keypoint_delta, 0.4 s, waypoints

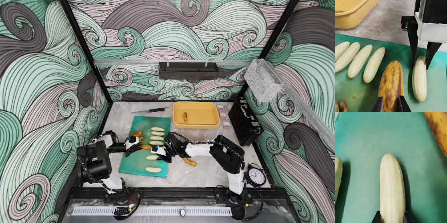R -60 864 347, -72 69 -1, 2 4 100, 23. L -171 797 385, 87 44 23, 23 6 -97, 16. Camera 892, 0 76 65, 100 0 0

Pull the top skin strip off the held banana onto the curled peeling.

R502465467493494517498494508 L466497554491509516488513506
